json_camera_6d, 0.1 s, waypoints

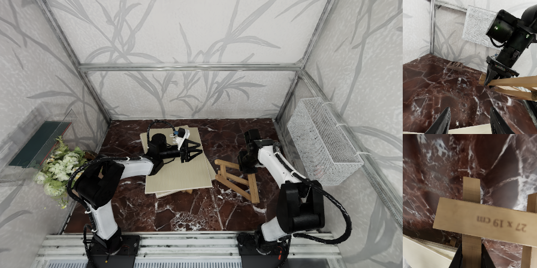R 189 163 852, -18 48 86, 11 88 -47, 18. L -12 66 819, 98 -11 16, 20 56 -80, 47. Camera 880, 0 -64 -77
{"right": {"position": [0.189, 0.163, 0.852], "rotation": [0.978, -0.009, 0.208, 0.107, 0.878, -0.467], "gripper": 0.018}, "left": {"position": [-0.012, 0.066, 0.819], "rotation": [0.000, -0.820, -0.572, 0.199, 0.560, -0.804], "gripper": 0.047}}

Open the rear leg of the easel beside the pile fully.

{"right": {"position": [0.172, 0.120, 0.827], "rotation": [0.865, 0.328, 0.380, -0.145, 0.888, -0.437], "gripper": 0.004}, "left": {"position": [0.045, 0.080, 0.783], "rotation": [-0.069, -0.730, -0.680, -0.138, 0.682, -0.718], "gripper": 0.046}}
